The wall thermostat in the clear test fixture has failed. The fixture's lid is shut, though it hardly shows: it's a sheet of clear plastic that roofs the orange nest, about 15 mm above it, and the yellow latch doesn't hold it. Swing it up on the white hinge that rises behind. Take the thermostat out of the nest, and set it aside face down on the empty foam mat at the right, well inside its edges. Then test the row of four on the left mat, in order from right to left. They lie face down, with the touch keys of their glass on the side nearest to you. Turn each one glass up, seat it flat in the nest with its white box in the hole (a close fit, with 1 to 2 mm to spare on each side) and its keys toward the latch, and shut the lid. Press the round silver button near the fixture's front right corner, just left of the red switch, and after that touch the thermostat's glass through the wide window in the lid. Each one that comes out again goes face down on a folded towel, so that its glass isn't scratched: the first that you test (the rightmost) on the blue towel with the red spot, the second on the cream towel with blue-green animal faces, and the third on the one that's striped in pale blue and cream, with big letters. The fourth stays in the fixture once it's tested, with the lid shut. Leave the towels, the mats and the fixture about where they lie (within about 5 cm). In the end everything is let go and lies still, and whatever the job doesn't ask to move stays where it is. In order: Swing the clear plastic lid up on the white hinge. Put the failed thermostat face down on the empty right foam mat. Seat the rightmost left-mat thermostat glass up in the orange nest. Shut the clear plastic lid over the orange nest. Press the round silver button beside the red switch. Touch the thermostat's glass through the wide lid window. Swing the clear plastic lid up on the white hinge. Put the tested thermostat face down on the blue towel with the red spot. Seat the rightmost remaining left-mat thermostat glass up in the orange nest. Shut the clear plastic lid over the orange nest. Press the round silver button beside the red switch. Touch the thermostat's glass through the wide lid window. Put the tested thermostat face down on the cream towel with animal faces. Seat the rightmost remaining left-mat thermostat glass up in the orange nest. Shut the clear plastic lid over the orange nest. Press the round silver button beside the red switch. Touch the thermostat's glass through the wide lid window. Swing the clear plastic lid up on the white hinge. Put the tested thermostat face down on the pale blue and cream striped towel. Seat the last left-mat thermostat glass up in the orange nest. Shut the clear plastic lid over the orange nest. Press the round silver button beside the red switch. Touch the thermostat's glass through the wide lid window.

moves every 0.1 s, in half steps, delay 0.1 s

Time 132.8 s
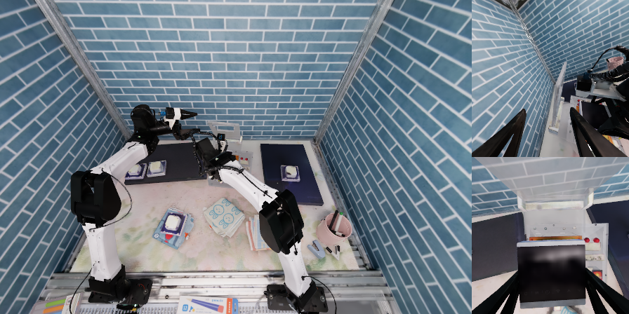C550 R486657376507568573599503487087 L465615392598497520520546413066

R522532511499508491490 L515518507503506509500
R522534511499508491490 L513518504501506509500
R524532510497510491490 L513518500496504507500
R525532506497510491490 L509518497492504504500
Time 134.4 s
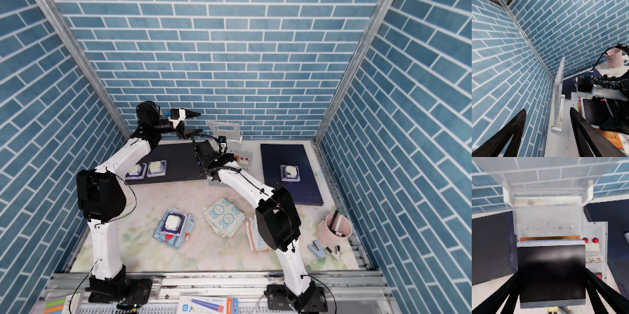C550 R488662378513568572599498484087 L468618394598501517515549414066

hold
hold
hold
hold
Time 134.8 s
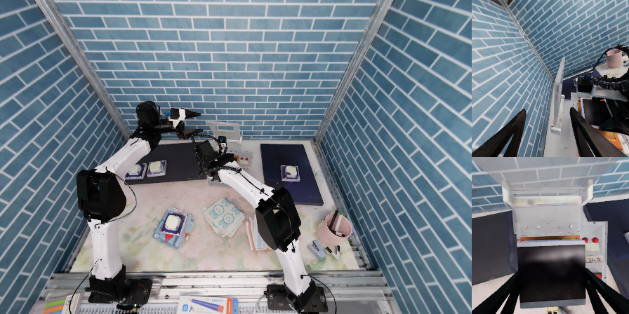C550 R488662377513568572599498484087 L468618394598501517515549414066

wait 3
R499500502
R499502504501500503490
R499508508503500505490
R499514510504500506490
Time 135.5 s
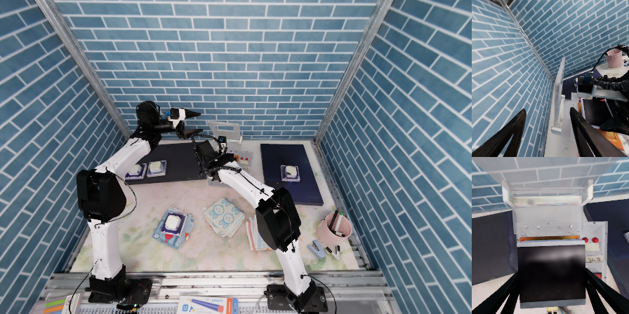C550 R488662378513568572599498484087 L468617394598501517515549414066

R499516510504500506490
R498516508
R496512507501498503490
R494508504
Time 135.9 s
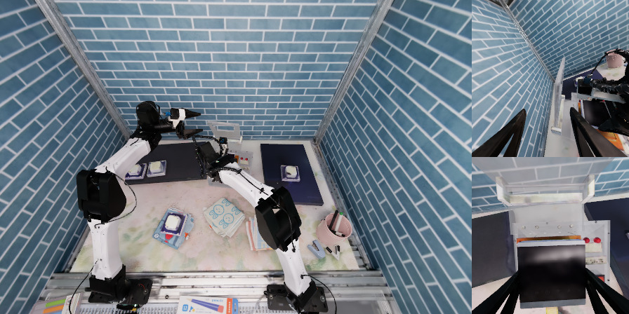C550 R488664378513567573599499483087 L468617394598501517515549414066

R495510503
R495510503
R497510503
R497510503
R497510503
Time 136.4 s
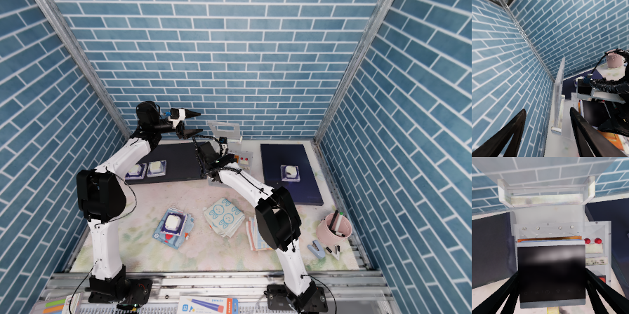C550 R488664379512567573599500483087 L468617394598501517515549414066

R497510501
R496506499
hold
hold
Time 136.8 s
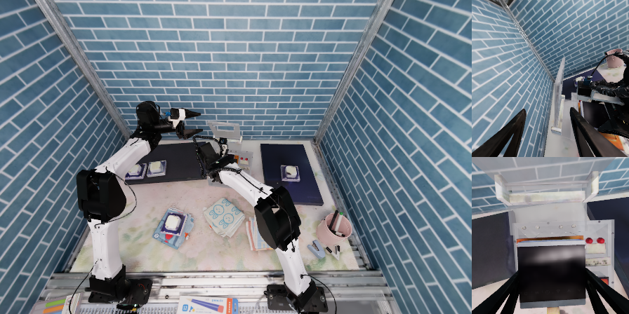C550 R488665379512567573599500484087 L468617394598501517515549414066

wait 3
R500500500
R502502501
R502506501
R502510501
R502510501498500499490
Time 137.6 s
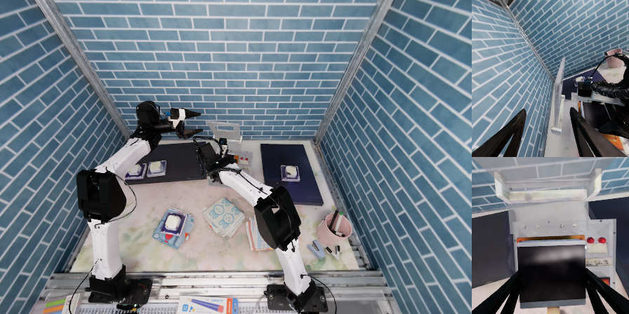C550 R488666379512567573599500484087 L468617394598501517515549414066

R501510503
R501514504
R503518505496502499490
R505522504
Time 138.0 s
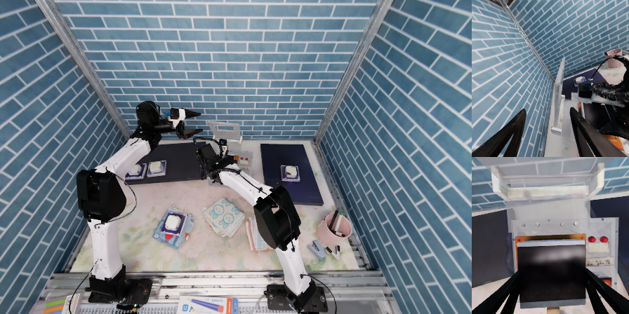C550 R488667379512568573599500484087 L468617394598501517515549414066

R505524504495502496490
R506520502
R504524501495500496490
R502524501495500496490
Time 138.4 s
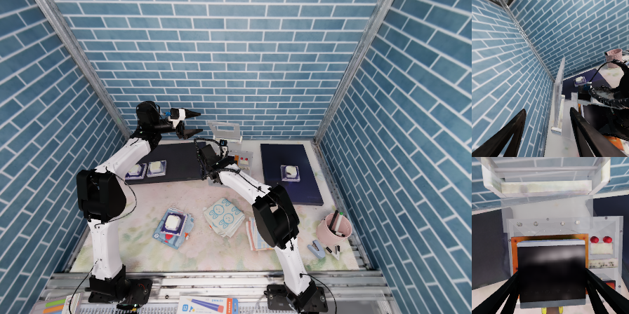C550 R489669380513568572599499484087 L468617394598501517515549414066

R503524499495500496490
R503528499493500496490
R503530499493500496490
R503530497493500496490
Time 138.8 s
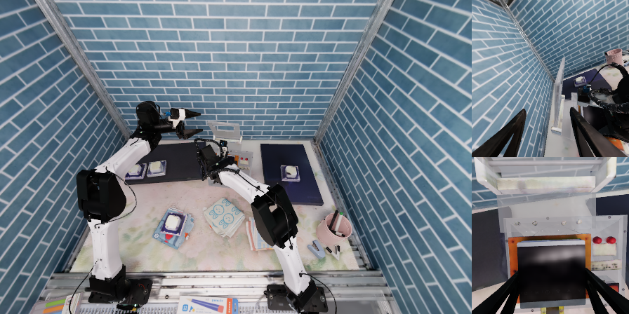C550 R489671381513568572599499484087 L468617394598501517515549414066

R504532495491500495490
R504538495491500495490
R504540495491500495490
R504546495489500494490
R504552495489500494490
R504556495488500492490
R504562495488500492490
R500500500500500500490
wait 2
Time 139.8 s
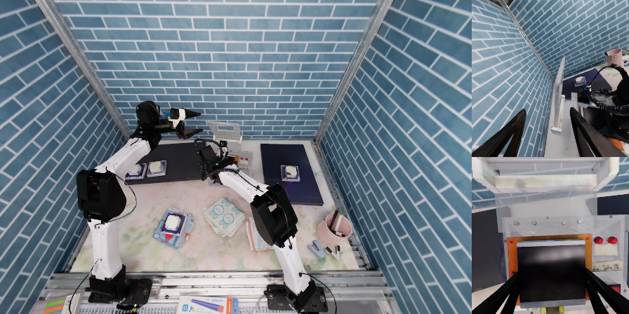C550 R489671381513568572599498484087 L468617394598501517515549414066

hold
R500502500500500500514
R500502500500500500507
R500502500500500500507
R503506497
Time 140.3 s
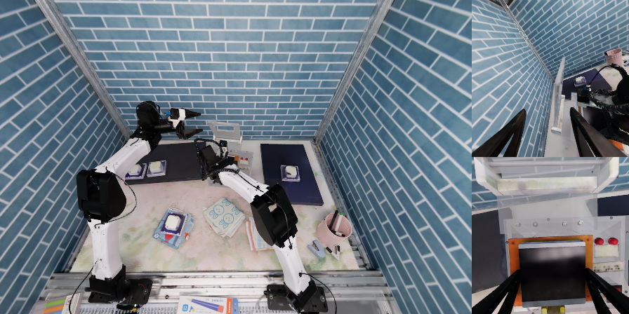C550 R488671381513567573599500484093 L468618394598501517515549414066

R504506495
R504508495
R504506495
R504506495
R504496495 L505500497506500502500
R504484495500500500500 L509500497510500501500
R502452494507500504500 L523502493523498506500
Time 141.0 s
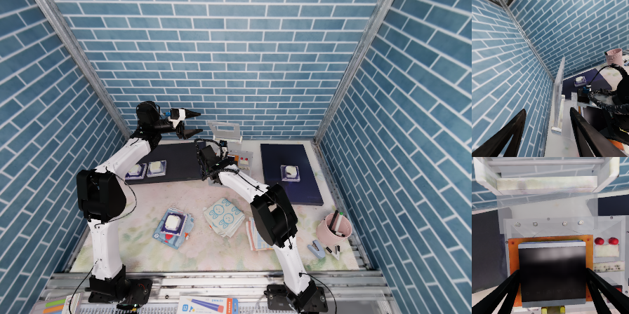C550 R489671381513568573599499484093 L468618394598501517515550415066

R500422494511500510500 L537502489534500507500
R498402487513498511500 L547496484546500509500
R498386480513498513500 L550492483552500508500
R501408465500498506500 L538492487546498507463
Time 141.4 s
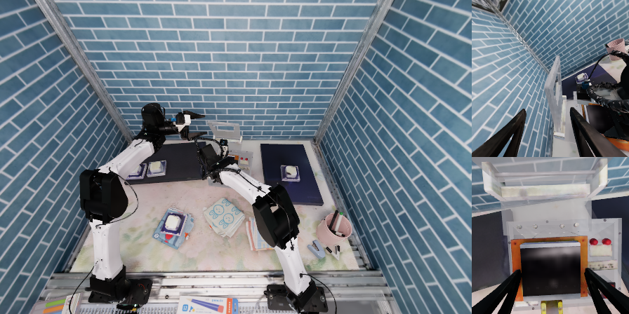C550 R489665380512566574599501484093 L474620391599502516511564424066

R502438450487496500500 L526490490541496505463
R524464445484496499500 L513488494528496503481
R546476441483496501500 L504486495521496500500
R557476447488498505500 L504484495515498501500
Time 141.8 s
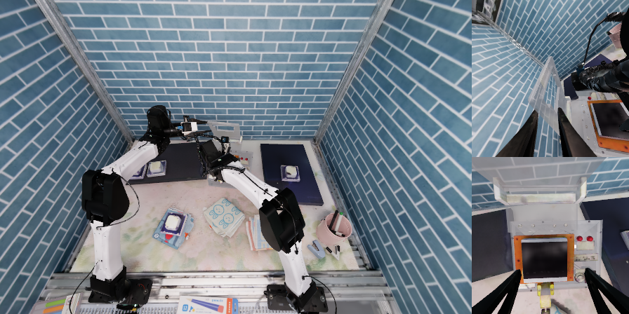C550 R492662373513571569599496485093 L477621390598502517510574433030

R564482451489498507500 L502486492513498500500
R567494455491500510500 L503488490511500499500
R564506451489498509500 L503488490509500499500
R548512448488496511500 L503498478516502501500
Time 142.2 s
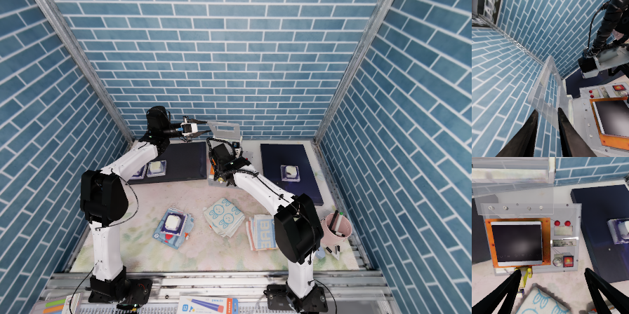C550 R505665365514578561599495484093 L476621390598502519511576436030

R536516448488496511500 L502508467522502503500
R521510456490496511500 L502510463524504504500
R509500471494496511460 L502524454534504505493
R501490484499498510460 L501538444546504507493
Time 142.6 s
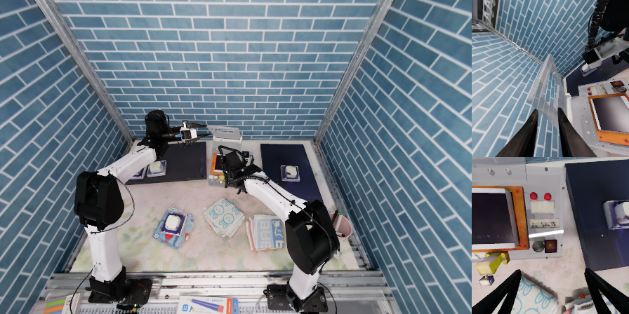C550 R512671357512583554599495485074 L475624386598502520510582443027

R499482491503498509460 L503534453538506506500
R497478497506498508460 L506542456544506506500
R496474501506500508460 L506548456550506508500
R495472503506500506475 L507546458540506507500
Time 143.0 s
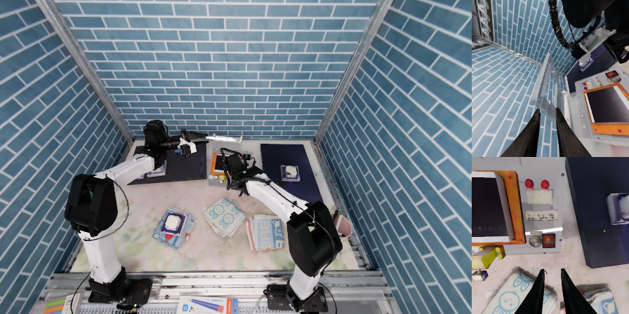C550 R512673356511584552599496486007 L474631379598502520506592461024

R495472503506500506493 L508552463542506507500
R495472503506500506500 L507558465548506507500
R495474503506500506500 L508552469538506506500
R497480503505500504500 L509560473542506507492
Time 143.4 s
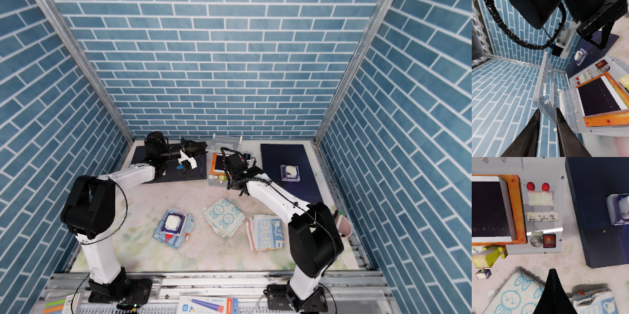C550 R512671355509584554599498486000 L473641374598502520502598478024

R497488503 L509566478548506507492
R497496503 L511564480538506506495
R497498503 L513584487537506508500
R497498503 L513600494539506509500
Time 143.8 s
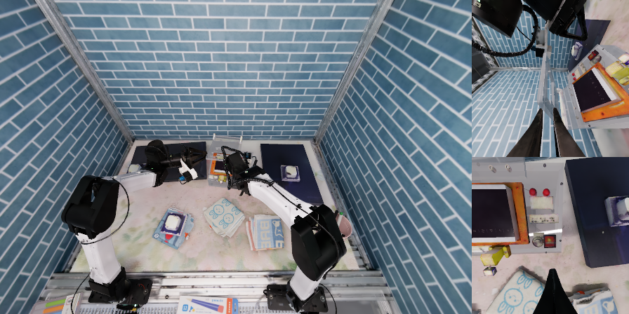C550 R512670355509583554599499486000 L472645372598500520500600501016

R497498503 L515594494529506509500
R492500510497500501500 L515608501530506510500
R486504517493500502500 L513606506534504511500
R487510515491500501500 L513590506529504509500
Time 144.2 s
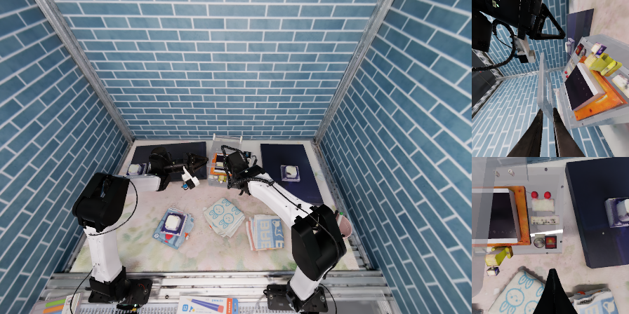C550 R510666357507582556599501486000 L473656372598500519496598521016

R482536517482500498500 L511586510527504509500
R480554517473500498500 L511570512525502508500
R480556517472502497500 L511562512521504507500
R490558511476502496500 L509556511515502505500
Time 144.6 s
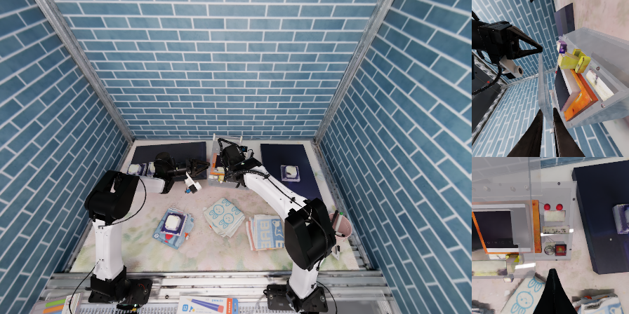C550 R506667363505585553599503487000 L473665373598501519493593535016

R499556502480502496500 L510550509510502503500
R504554499482502496500 L508546509505502504500
R505546497485502495500 L508542507
R504544499487502496500 L508538507
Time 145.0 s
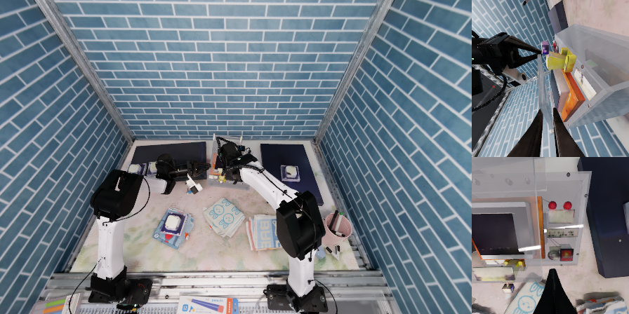C550 R505671365505587549599502486000 L474667374598500519492590542016

R506544500489500496500 L507536504
R508548501490500497500 L506536506495502503500
R508548502491500495500 L507536504493502502500
R506548502491500495500 L507536504493502502500
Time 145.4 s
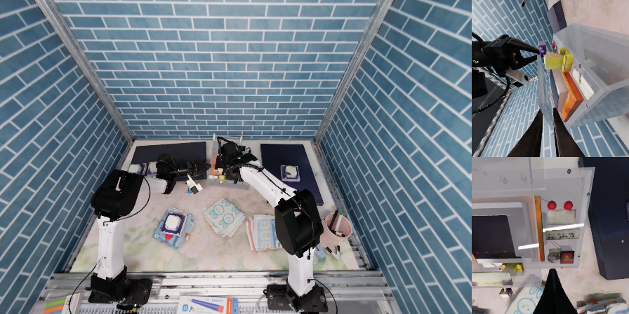C550 R506672366505587548599503485000 L474668375598500518492590543016

R504552499489500494500 L506532502493500502500
R505550497489500494500 L504522499493500502500
R505544497491500495500 L504512499
R504538495491500495500 L503508499
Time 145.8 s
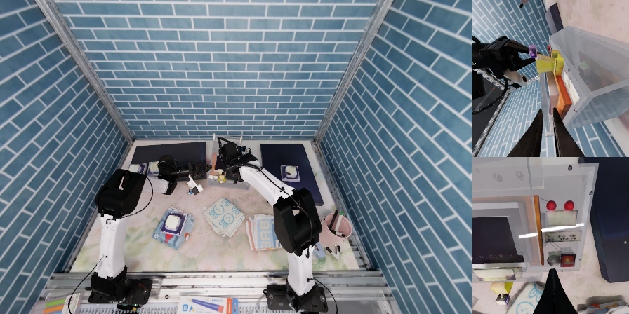C550 R506674366505588548599502485000 L474671375598501518492591542016

R504536495491500495500 L503506499
R504538495491500495500
R504538495491500495500
R504534495493500496500
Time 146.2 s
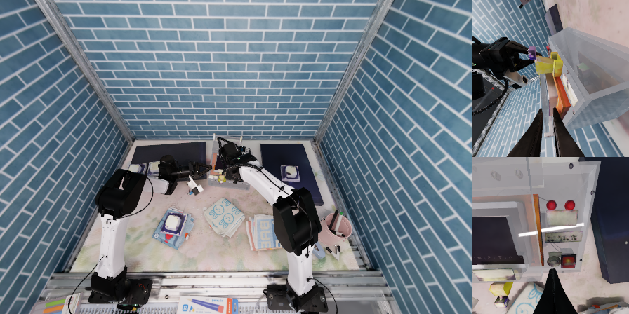C550 R506676366506588546599501485000 L474671375598501517491591541016

R504522495495500496500
R504510495
R504506495
R504506495
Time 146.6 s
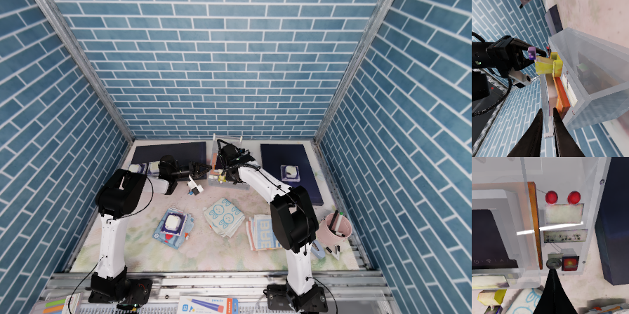C550 R506678366507589545599500485000 L474671375598501517491591541016

R503504497
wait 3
R502502501
R502504501
R503508499498500499500
R503514499
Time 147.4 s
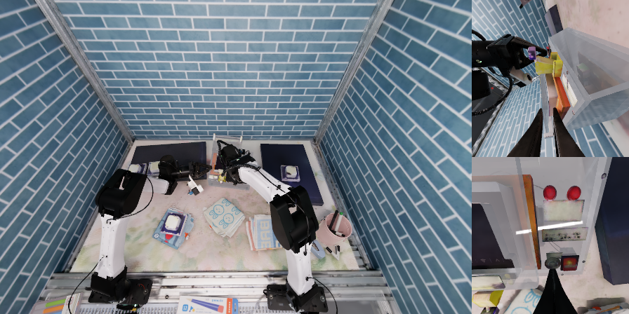C550 R506679365507589544599499485000 L474671375598501517491591541016

R503520499496500499500
R503526499495500496500
R505530497493500496500
R508534496491500495500
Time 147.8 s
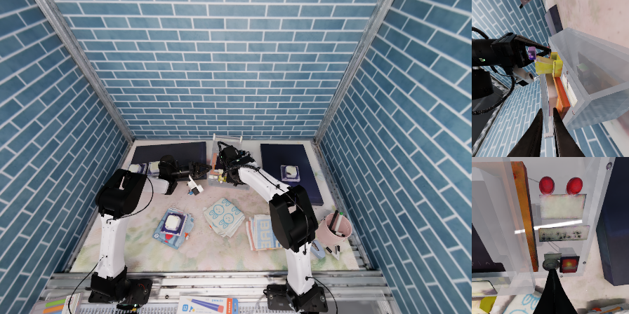C550 R507681365508590543599499485000 L474671375598501517491591541016

R508534494491500495500
R511540493489500494500
R513546492487500494500
R514552490487500494500
R516554490485502493500
R516560488483502493500
R519566487484502491500
R519566487484502491500
R519566487484502491500
R519566487482502490500
R519568487482502490500
R519566487482502490500
R519566487484502491500
R519566487484502491500
R519566487484502491500
R519566487484502491500
R519568487483502493500
R519566487484502491500
R516548488485502493500
R514528488489502494500
R512490470489502494500
R509454454489502494500
R486426460495502496500
R464398476507502498500
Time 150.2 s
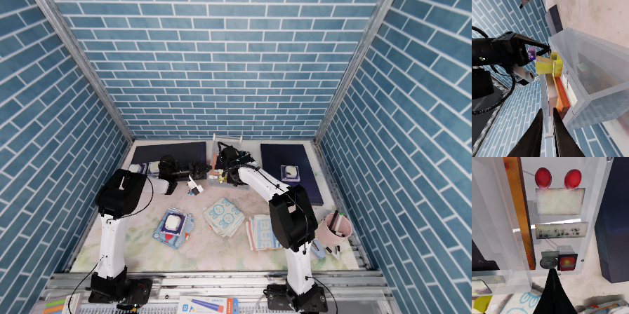C550 R508681362511592537599494485000 L474671375598501517491591541016

R436388511520500502500
R428404527527500502500
R433430537523502501500
R455470528514504496500
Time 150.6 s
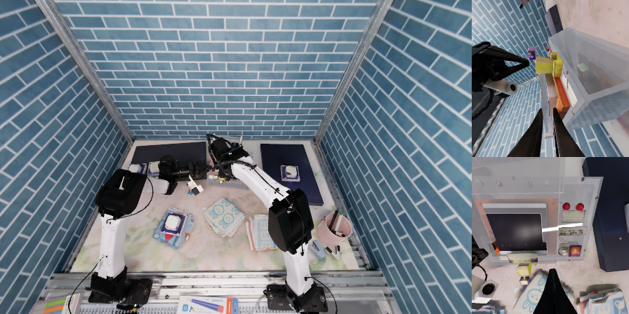C550 R496664366507587549599500487000 L474671375598501517491591541016

R456486532512504495500
R456482532512504495500
R458474531513502498500
R472488527511502499500
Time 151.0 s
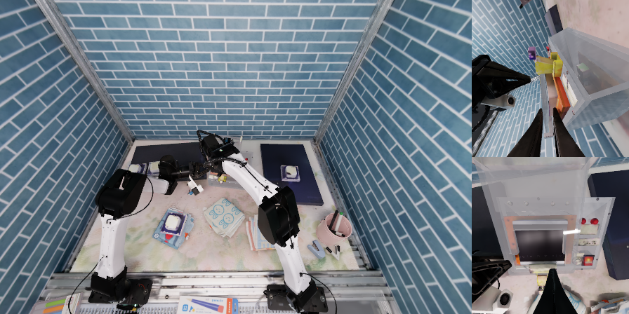C550 R489664373508584554599499487000 L474671375598501517491591541016

R489506520
R495506515
R495508522504502501500
R498504525
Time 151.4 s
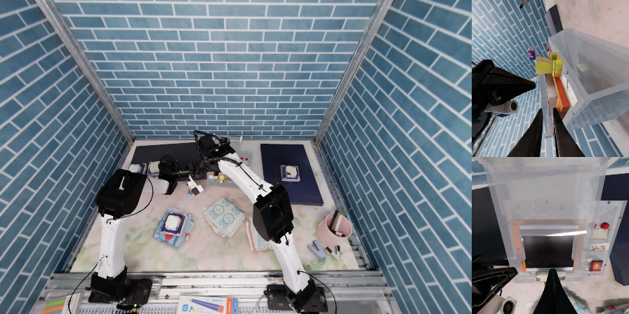C550 R488668373509585553599497487000 L474671375598501517491591541016

R496500526505502504500
R496498524505502504500
R495500522
R494500519
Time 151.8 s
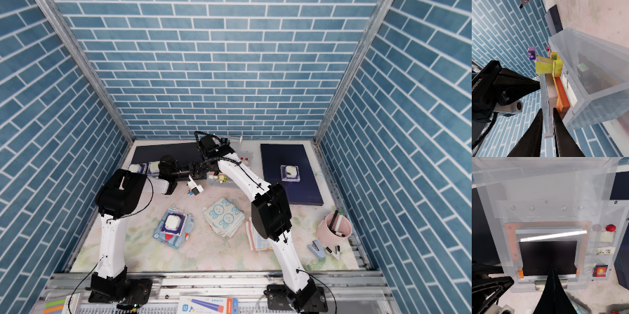C550 R489670376510585552599497486000 L474671375598501517491591541016

R494500519
R494500519
R493498517
R493500515501498503500
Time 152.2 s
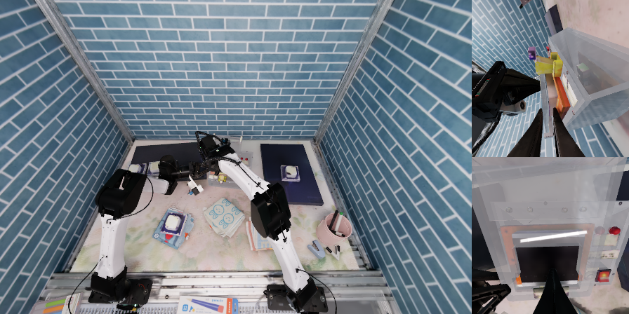C550 R489671377510584553599498485000 L474671375598501517491591541016

R493498515
R494498513
R495502509
R496502507
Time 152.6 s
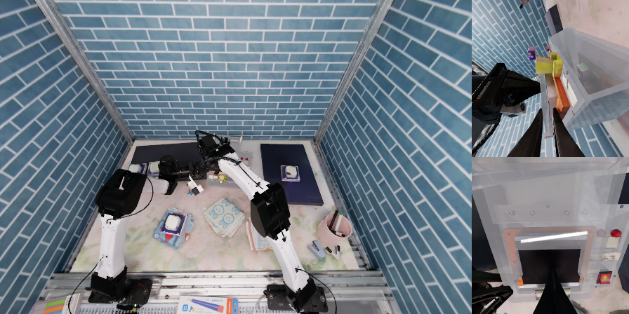C550 R488671378509584553599498486000 L474671375598501517491591541016

R496502507
R496502507
R496502507
R498502506
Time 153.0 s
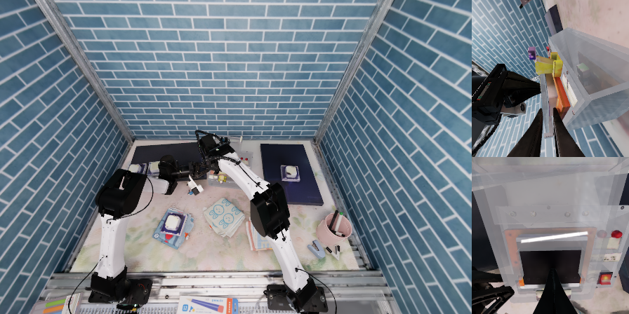C550 R488670378509584554599499486000 L474671375598501517491591541016

R499504504
R500504500
R500504500
R500504500
R500504500
R500504500
R500504500
R500504500
R500504500
R500504500
hold
R500504500
R500504500
hold
R500484500503502503500
R498466499505502504500
R499440485507500504500
R499414472507500504500
R500408468507500504500
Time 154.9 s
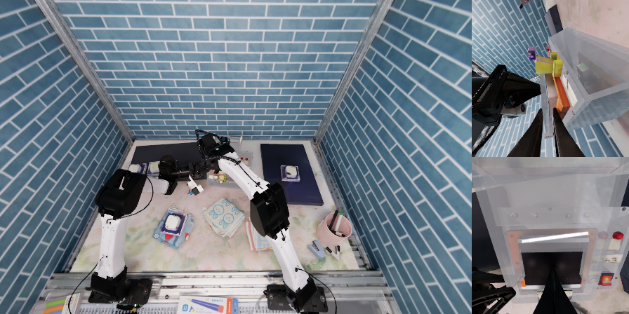C550 R488670378508584553599499486000 L474671375598501517491591541016

R527402454510502503500
R546398441516502503500
R550398443518502504500
R553404452526502504500
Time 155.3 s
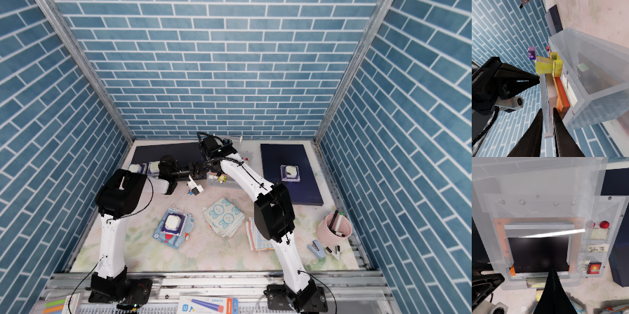C550 R494668370510586550599496486000 L474671375598501517491591541016

R555420461530502505500
R569446451527500500500
R552442471525500500500
R543440472530500504500 L500488494492500499513
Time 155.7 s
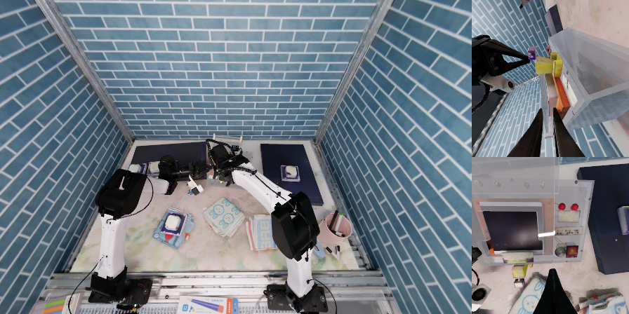C550 R503668361511584554599496486000 L474671375598501517491591541016

R536446466532500504500 L497474489484500497513
R544460449529500501500 L496462486480500496507
R535450463528502503500 L494440481466498493493
R521442480530502504500 L490410478459498491493
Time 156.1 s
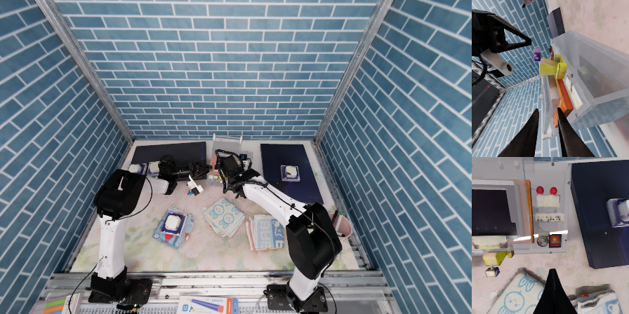C550 R511671354512580558599496486000 L475671373599504517491595530025

R508440494526500504500 L490406484470498490495
R503442499522500503500 L489380494475498488507
R497440501518500504500 L490362497473498485507
R499442497516500503500 L490368499483498486505
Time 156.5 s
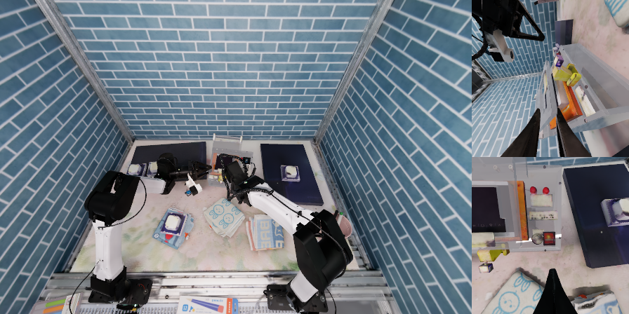C550 R512671353511577562599498485000 L474667371598507517492600503028

R499444496515500501540 L491350503484498484500
R500444494515500501540 L492338512483498482500
R500450494512500502540 L494350513493498483500
R499466496508500501540 L492360512507498483500
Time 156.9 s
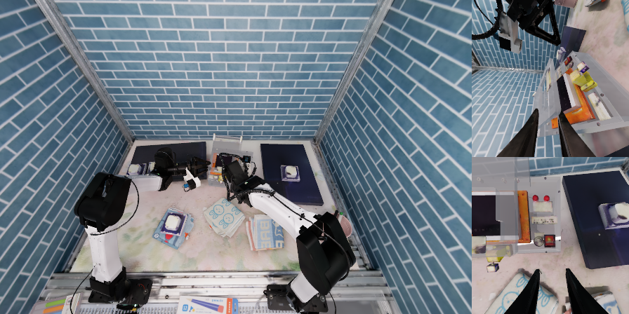C550 R511666353510574566599500485046 L475658371598509517495598481029

R501486498503500499540 L491352516503498484500
R501500498499500497527 L492336525493498483500
R499502497498498499512 L493340523501498484500
R498502499 L489356513514498483500
